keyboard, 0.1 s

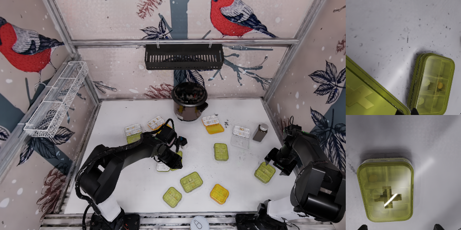R 465 788 344, 3 100 -3, 68 -4 -74, 59. L 27 802 362, 55 83 -9, 60 -47 -65, 6. Camera 872, 0 76 65, 100 1 0

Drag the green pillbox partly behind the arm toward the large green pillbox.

L> d10 r2 k1 e2 l3 x5
